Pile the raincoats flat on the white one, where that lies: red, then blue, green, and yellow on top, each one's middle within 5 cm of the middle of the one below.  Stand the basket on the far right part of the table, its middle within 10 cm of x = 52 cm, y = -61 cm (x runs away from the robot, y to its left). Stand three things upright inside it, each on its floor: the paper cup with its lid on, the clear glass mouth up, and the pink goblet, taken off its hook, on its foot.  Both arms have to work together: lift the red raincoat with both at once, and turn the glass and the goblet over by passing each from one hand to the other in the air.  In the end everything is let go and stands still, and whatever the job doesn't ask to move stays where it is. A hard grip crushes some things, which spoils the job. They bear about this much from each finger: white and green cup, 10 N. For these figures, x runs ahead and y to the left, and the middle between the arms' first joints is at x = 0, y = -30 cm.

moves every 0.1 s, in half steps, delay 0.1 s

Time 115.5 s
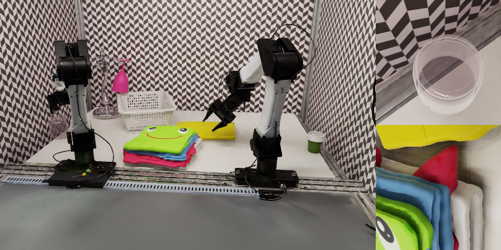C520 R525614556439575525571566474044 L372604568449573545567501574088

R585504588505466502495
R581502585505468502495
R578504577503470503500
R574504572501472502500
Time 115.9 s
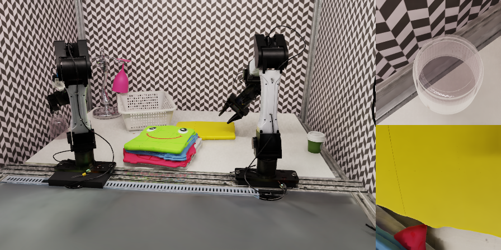C520 R542614577439576523574565483040 L372604568449573545567501574088

R560504556500476504500
R550506541498480505500
R530506517494484507500
R518504508492486507500
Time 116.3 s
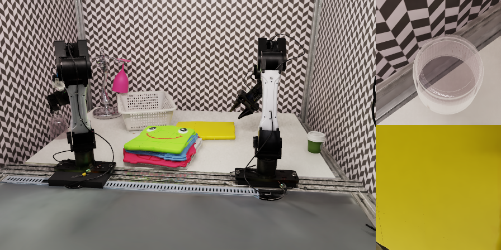C520 R554614591440577522577563491040 L372604568449573545567501574088

R502504493493490509500
R494504483491492510500
R489506476491494510500
R488506481493496509500
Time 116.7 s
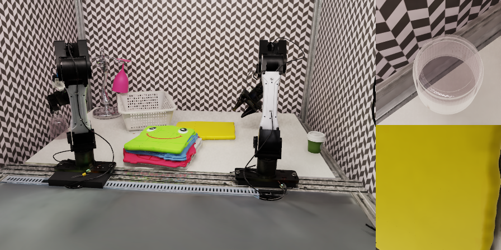C520 R555614592439577519577563493040 L372604568449573545567501574088

R490504485493496509500
R489504487493498509500
R491506488495498508500
R495504491496498506500
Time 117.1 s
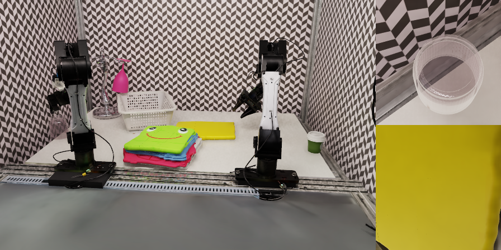C520 R554615591437576518576565493040 L372604568449573545567501574088

R496502495
R499502496
hold
hold
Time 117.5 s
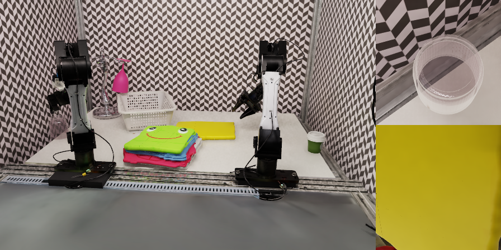C520 R554615590436575516575566493040 L372604568449573545567501574088

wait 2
R498526501
R494552502
R493574498
R492582501
R494570507
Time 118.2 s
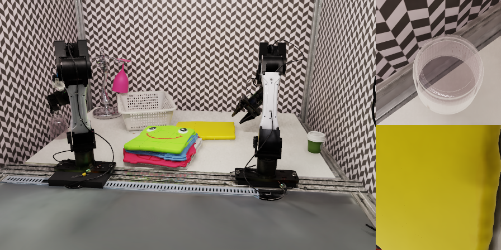C520 R554624589435575514575566491040 L372604568449573545567501574088

R496554512
R496540512506500498500
R493534509
R485524506
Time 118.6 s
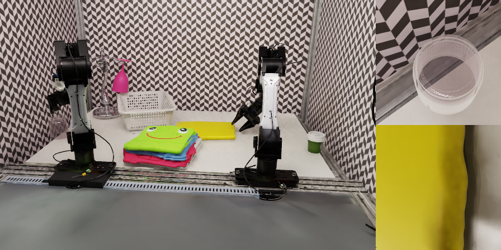C520 R554630590436575515575566492040 L372604568449573545567501574088

R477518502
R471512502
R469510503
R479518501
